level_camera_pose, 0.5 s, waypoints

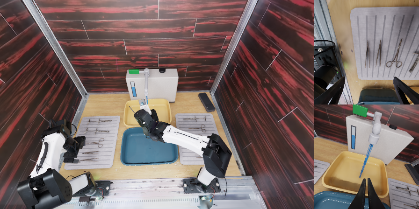R -58 640 481, -10 36 93, 96 -21 19, 5. L -436 767 273, 0 100 -1, -3 1 100, 94. Camera 894, 0 77 63, 100 0 0
R485660370490536593596479519005 L391692318500600499497501600094

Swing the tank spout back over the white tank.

R478650376500519598600495501000
